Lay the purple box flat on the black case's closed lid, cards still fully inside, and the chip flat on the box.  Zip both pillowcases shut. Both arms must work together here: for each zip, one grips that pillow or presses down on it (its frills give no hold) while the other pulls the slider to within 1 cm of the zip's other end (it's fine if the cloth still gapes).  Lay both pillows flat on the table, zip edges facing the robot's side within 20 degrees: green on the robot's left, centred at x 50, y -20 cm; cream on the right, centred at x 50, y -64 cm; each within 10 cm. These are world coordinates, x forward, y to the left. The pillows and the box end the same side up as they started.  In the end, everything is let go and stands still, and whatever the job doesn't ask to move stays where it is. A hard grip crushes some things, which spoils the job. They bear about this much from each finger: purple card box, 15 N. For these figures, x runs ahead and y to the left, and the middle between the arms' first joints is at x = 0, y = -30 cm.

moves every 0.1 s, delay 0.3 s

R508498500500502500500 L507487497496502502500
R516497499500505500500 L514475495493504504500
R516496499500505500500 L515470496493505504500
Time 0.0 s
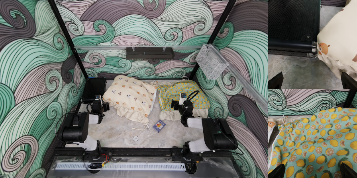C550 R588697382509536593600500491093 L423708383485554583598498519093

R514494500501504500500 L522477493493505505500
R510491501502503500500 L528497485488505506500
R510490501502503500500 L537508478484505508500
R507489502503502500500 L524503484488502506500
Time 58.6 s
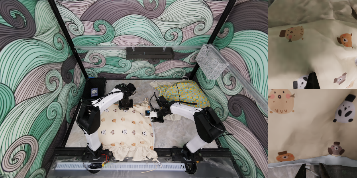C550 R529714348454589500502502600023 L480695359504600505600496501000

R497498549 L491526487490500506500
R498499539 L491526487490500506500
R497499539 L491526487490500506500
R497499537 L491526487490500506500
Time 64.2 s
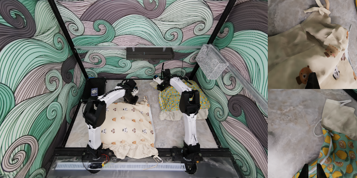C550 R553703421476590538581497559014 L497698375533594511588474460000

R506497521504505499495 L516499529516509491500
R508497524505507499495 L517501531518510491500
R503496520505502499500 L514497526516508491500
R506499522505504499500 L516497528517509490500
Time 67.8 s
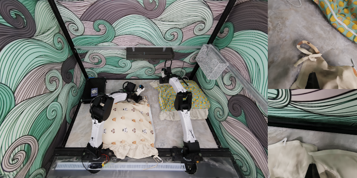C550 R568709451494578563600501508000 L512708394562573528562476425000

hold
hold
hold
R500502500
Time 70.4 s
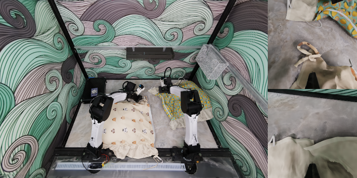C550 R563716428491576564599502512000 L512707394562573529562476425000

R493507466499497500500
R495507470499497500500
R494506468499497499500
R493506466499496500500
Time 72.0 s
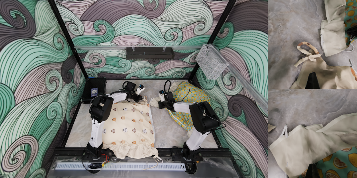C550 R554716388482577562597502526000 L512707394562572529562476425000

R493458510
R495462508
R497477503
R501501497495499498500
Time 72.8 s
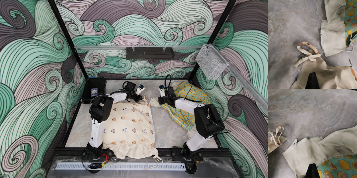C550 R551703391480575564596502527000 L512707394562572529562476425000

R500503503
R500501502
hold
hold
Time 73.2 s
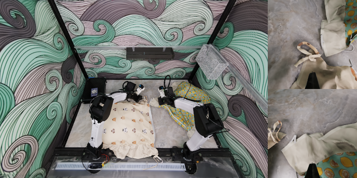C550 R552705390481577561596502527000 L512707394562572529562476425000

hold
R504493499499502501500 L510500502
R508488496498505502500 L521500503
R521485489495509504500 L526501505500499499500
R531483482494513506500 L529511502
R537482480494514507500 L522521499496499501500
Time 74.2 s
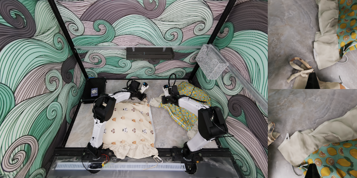C550 R560700387485579559598507516000 L522702396564570531561477425000

R536499467490514507500 L522518503498498501500
R534499467491514507500 L520519502498498502500
R534499467491514506500 L520521500497498502500
R534499467490514506500 L521520501497498502500
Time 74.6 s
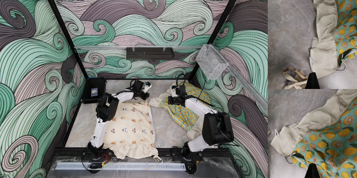C550 R572698381488582556599514500000 L528702397565569533562477425000

R532501468491513506500 L520519502497498502500
R533501467491514506500 L520520502497498502500
R533500467491514506500 L520522501497498502500
R531501468492514506500 L519523501497498502500
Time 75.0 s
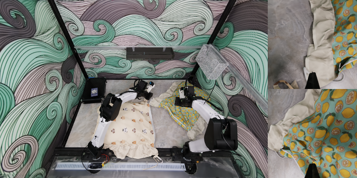C550 R584696374492585552597518484000 L536702398565568534563477426000

R531501469492514506500 L520524500497498502500
R531500469493514506500 L521523501497498503500
R530499471494513505500 L519522501497498503500
R531498472494514505500 L520522501497498503500
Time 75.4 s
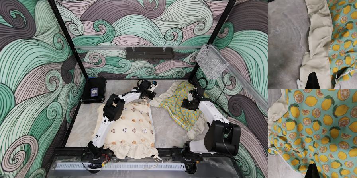C550 R596696366496589546592521467000 L543701399566567535563477426000

R531497473495514504500 L519524500497498503500
R530496475496513504500 L519525500497499503500
R530501475496513504500 L518527500496499503500
R527505476495512504500 L517527499496499503500
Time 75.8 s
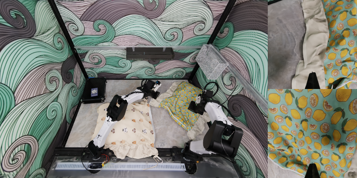C550 R607697358499591541584523451000 L550701400566565536564477426000

R525508478495511503500 L515526500496498503500
R516508484496507503500 L510526498496498504500
R512510487497506502500 L509526498497499504500
R509511489497505502500 L507527498497499504500
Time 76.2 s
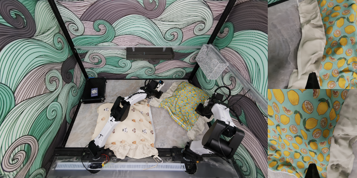C550 R618698351503593537574523437000 L557701402567564537564476427000

R509512489497505502500 L507527499497499504500
R508513490497505502500 L506527498496499504500
R506513491498504501500 L505527498496499504500
R505513491498504501500 L505527497497499504500
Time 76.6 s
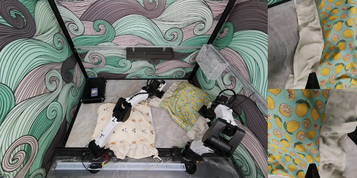C550 R623700347504594535569523431000 L560700402567564538564476427000

R504513490497504501500 L504527497497500504500
R505512491497505501500 L505527497497500504500
R505512491497505501500 L505527498497500503500
R503511491497504501500 L503527497497499503500
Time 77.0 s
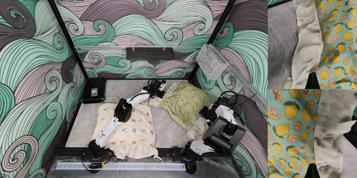C550 R625702346505594534566523428000 L562701402566564538565476428000

R502509491498503501500 L501528497497499504500
R500508492498502501500 L501527497497500504500
R499507492 L500527497497500504500
R498507493 L500527497497500504500
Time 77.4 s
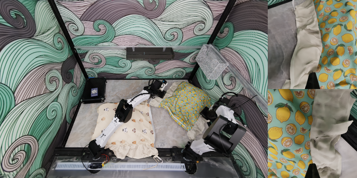C550 R627703346505594533564522427000 L563701402566564538565476428000

R498507493 L500524497497500503500
R498505494 L500517497498500502500
R500502496 L500508498
L499502500
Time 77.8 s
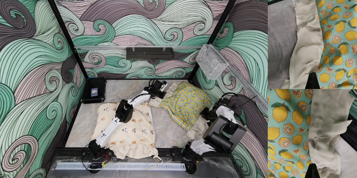C550 R627704345505594533563522426000 L563704402565566538565476428000

hold
hold
hold
L500498501
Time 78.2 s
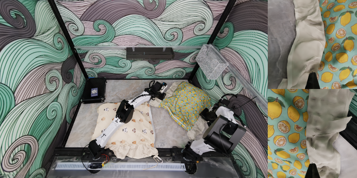C550 R626705344505595532563522425000 L563708401564567537566476428000

L501496501
L501495502
L501494502
L501494502
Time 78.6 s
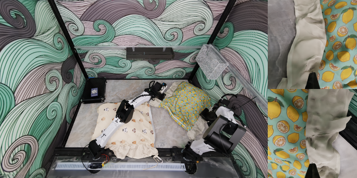C550 R626705344505595531563522425000 L563709401564568536566476429000

R499514501 L502509501500500500500
R498529502 L503524500498501502500
R497538504 L503536499498501503500
R497531510 L506538494497501503500
R498520516 L507533489497501503500
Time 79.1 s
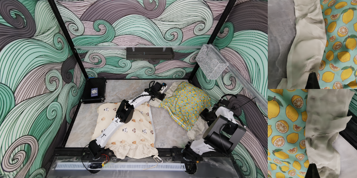C550 R626707343505595531562522425000 L563709401564568536566476428000

R494508522503500497500 L512520484
R491503523 L516513481
R489503527501497499500 L505511482498498502500
R488503534501492501500 L495511481496495503500
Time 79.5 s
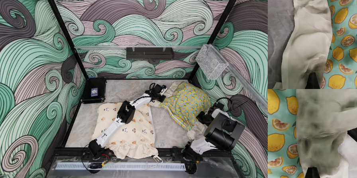C550 R624716344504595530562522424000 L564716401562569536566477429000

R485502546502485503500 L484509481494490504500
R481500556504479504500 L478501481493487503500
R478499549505480506500 L485497483494490501500
R474500548504478507500 L486495484494489499500
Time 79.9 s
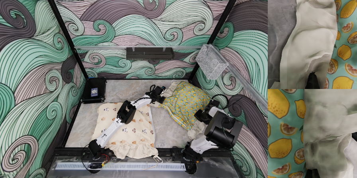C550 R624717348509596527564515424000 L562720401558571541572480434000

R471500549504477508500 L486494487495487499500
R471501544503478508500 L489494487495489499500
R467501545503477509500 L487494488495488500500
R463502544502476510500 L486494489495487499500
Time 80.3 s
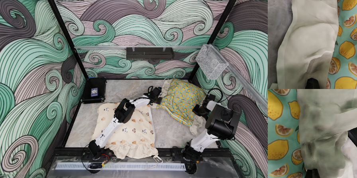C550 R625717361508596528574513434000 L553721400548574546582480446000

R463502539501478510500 L488494489495489499500
R460502541501477511500 L487494490495488499500
R457503540500477511500 L485494491494487499500
R458504534500479511500 L488494491495489500500
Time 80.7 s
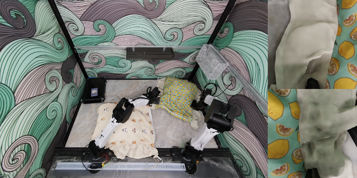C550 R623716373505595530584513447000 L547721400540576551589480459000

R454504535500478511500 L486493492494488500500
R451505534498478512500 L484493492494488500500
R454505531498480512500 L487493491494490499500
R449505532498479512500 L484493492494489499500
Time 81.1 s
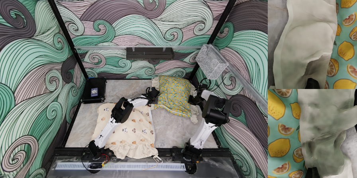C550 R621716385501595531591512460000 L541721400532578554594480472000

R446506530497479512500 L483493494494489499500
R450507524496481511500 L486493494495491499500
R445508525496481511500 L483493494495490499500
R442509523495481512500 L480493495495490499500
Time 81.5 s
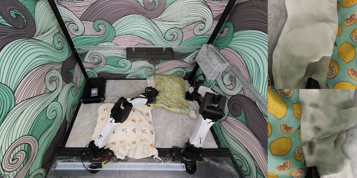C550 R617716396497595531595512473000 L536721401525580555597480485000

R445510518495483512500 L483493495495491499500
R440510518495483512500 L479492497495491499500
R437511516494483511500 L476492498495491499500
R441511513494484511500 L479492498496492499500
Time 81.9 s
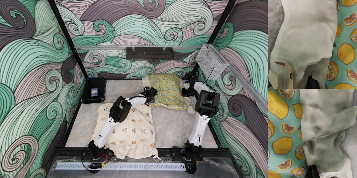C550 R610715407493595531598512484000 L530721401519582554598480496000

R435512512494484511500 L474492499496493499500
R433513508493485511500 L471492500496493499500
R438513505492486511500 L475492499496494499500
R434514503493487510500 L473491499496495498500
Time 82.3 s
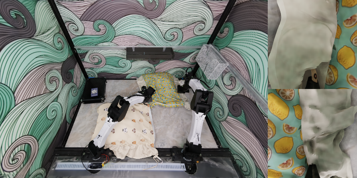C550 R602714416490595531599512494000 L523721402515584552598480505000

R431514500492488510500 L470491499496496498500
R436514496492490510500 L473491498496497498500
R433515495492491509500 L471491498496499497500
R432515492492493509500 L469491498496500497500
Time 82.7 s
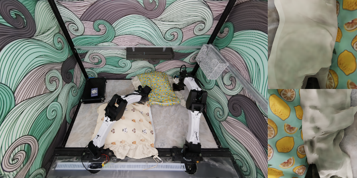C550 R592714422487595530599513503000 L515721403510586550597481512000

R438515491492494509500 L474491497497501497500
R436515490492495508500 L473491497497503497500
R434516488492496508500 L470490497498504496500
R441515487493496507500 L476490496498505496500
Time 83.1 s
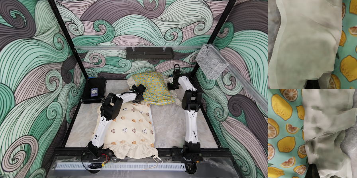C550 R579714425485595528599514508000 L502721403508588547597482519000

R439515485493497507500 L474490496498506497500
R438515484493498506500 L473490497498507497500
R445515485494498506500 L479490496498507496500
R441515483494499505500 L476490495498508496500
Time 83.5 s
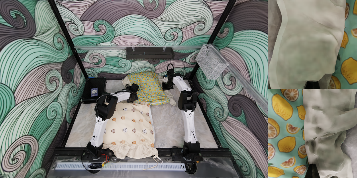C550 R567714425482595527598516509000 L490721403507589544596482521000

R440514482495499505500 L474490495498509496500
R445512482495499505500 L480490494498509496500
R441510481495499505500 L476489494498509496500
R439507479496500505500 L474490494497510496500
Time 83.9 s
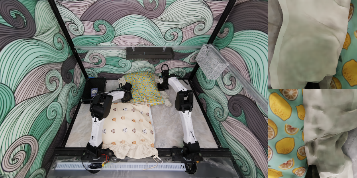C550 R556715423482595526598517507000 L478721403508591541596482520000

R444506480496500505500 L480490492497510496500
R441506480497500504500 L477490492497510497500
R439502481497500505500 L476491491496511496500
R444502484498500505500 L482491491496511496500
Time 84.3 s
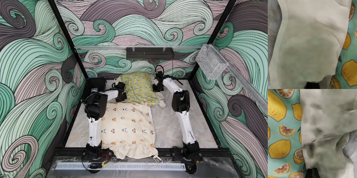C550 R545717420483595525598517504000 L466721403510592538597482518000

R440501484498500505500 L479492490496511496500
R439502487498501505500 L478492490496512496500
R445503490499500505500 L485491491496511495500
R448505490499500505500 L488491491495511495500
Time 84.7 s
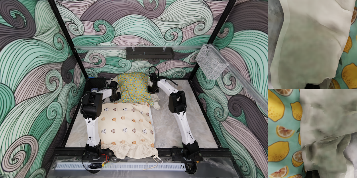C550 R533717416484596525599516501000 L454720404511593535597483515000

R454505489498500505500 L492490493495511494500
R463505492498499505500 L502489495496510494500
R470506493498498504500 L508491496497508494500
R490505493498498504500 L507492494497507494500
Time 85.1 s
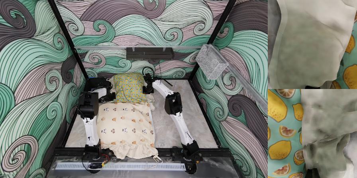C550 R522717415484595526599517498000 L443721403512594532598484512000

R503504495498498504500 L503492494497506494500
R510502495498497504500 L497492493497505494500
R507478499500497504500 L497476493497505495500
R501452504503496504500 L497461493497504496500
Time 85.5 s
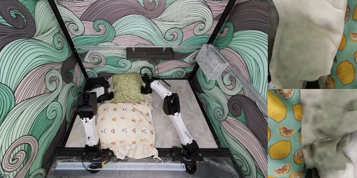C550 R520717414484595525598517497000 L440719403514594530598483509000

R498450505505497504500 L499462495498503497500
R496462502504497503500 L501471493499503498500
R499490493498497500500 L502484489498503498500
R499501492497497500500 L502491489497502498500
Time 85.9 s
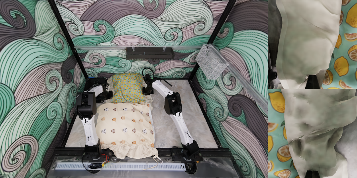C550 R522715414482596523598519497000 L439714404518594529598480507000

R498500495498497500500 L502492490497502498500
R498501496499497500500 L502492491498502499500
R498500498 L501491493
R498500499 L501491497
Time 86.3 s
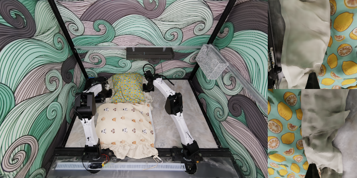C550 R522708414481595525598521498000 L439711404518594529598479506000

L500495499
hold
hold
hold
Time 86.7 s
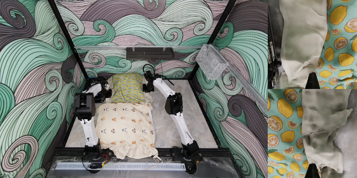C550 R522709413480595524598521500000 L439709401519594528598479504000

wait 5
R501490494500499499500 L496488488498500499500
R502480487499498498500 L493476474496501499500
R504480473499496497500 L491468465495501499500
R505480461500495497500 L491464462495501499500
R504481455502495497500 L494471462493502499500
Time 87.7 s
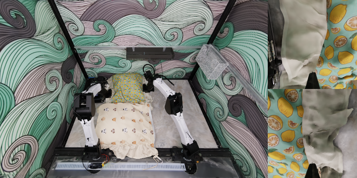C550 R522709413480595523598520500000 L439708400520594526598478504000

R498481461506494499500 L495481460491502499500
R497486467508494499500 L495485459490502499500
R500492468507495498500 L494483460492502499500
R502494467506495497500 L494483458492502498500
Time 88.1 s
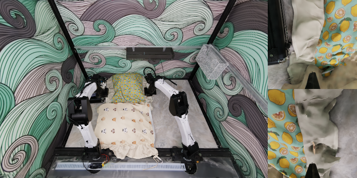C550 R525706398483597515599516502000 L435696392520595526597478505000

R502493466505495497500 L494486457492502498500
R502492465505495498500 L494491456491502498500
R503492464505495498500 L495497453490502498500
R504494462505495497500 L494500451490502498500
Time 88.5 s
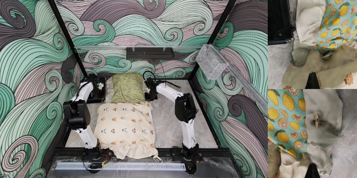C550 R526706384485598515599514508000 L432688383521595522597478505000

R504495462504495497500 L494501450490502498500
R503496462504495497500 L494503450491502498500
R504497462503496497500 L494505450491503498500
R505498461503496496500 L495506451491503498500
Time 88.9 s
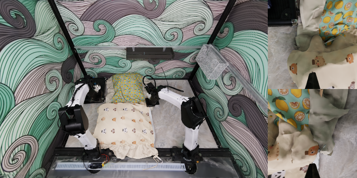C550 R527705370487598515598511515000 L429685372521596517597478505000

R506498461503497496500 L495508452491503497500
R507499460502497496500 L495510452491503497500
R507500460502498497500 L496512452491503497500
R508500459502498497500 L497514453491503497500
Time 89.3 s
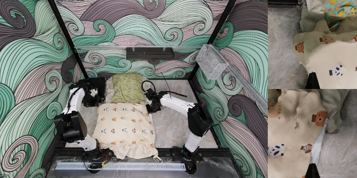C550 R527704356489598514597508522000 L425684360521597513597478506000

R508501460501499496500 L498515457491504497500
R508501465501499496500 L498516461492503497500
R508502473501500496500 L499514467492503498500
R510503477501501496500 L500514470493503498500
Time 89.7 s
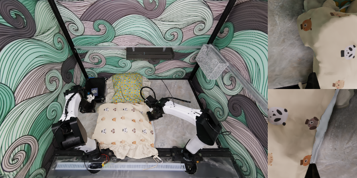C550 R528704342490599513596506528000 L421686349522597509597477506000

R510502480501501496500 L501514474493503498500
R509502482501501496500 L501514475493502498500
R508502485501501496500 L501513478493502498500
R509502488500502496500 L501512479494502499500
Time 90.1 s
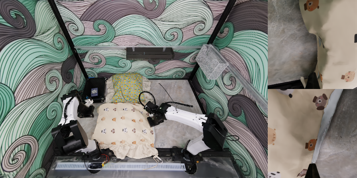C550 R529704333491599513595504532000 L419689341524597506597476506000

R509502489500502496500 L501511480494502499500
R509502490501501497500 L502511481494502499500
R509502489501501497500 L501510482495501499500
R509502490501501497500 L501510483494501499500
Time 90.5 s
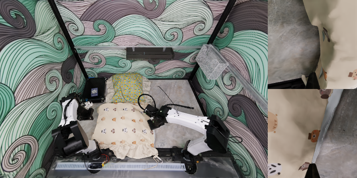C550 R529704328492599513594504533000 L418691338524597503597475505000

R508502494501502497500 L502509485495501499500
R507502496501502497500 L503507488495501499500
R507502498501502497500 L503507489495501499500
R507502498501501497500 L503506489495500499500
